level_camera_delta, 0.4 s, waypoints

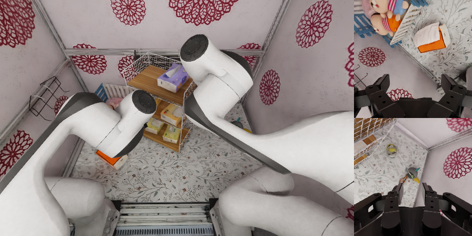R 169 424 492, 40 79 45, 78 -56 28, 33. L -264 528 369, -57 78 26, 41 54 -73, 85. Camera 878, 1 76 65, 100 -1 0

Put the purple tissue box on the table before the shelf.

R434430496479430438479 L448513563490484446499
